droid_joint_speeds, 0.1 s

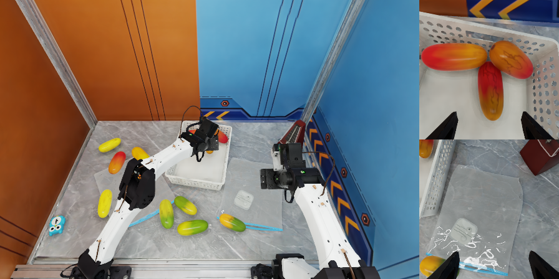R joints 1 66 59 -53 0 -1, 281 -296 190, 51 1 -86, 4 -100 1, 81. L joints -39 146 132 -38 -18 -32, 530 -50 94, 66 -13 -74, -5 -99 13, 76. Camera -136 -58 890, 65 -1 -76, 0 -100 1

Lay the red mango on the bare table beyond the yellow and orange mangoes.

[0.00, 0.00, 0.00, 0.00, 0.00, 0.01, 0.13, 0.04, 0.28, 0.27, 0.02, 0.01, -0.04, 0.20]
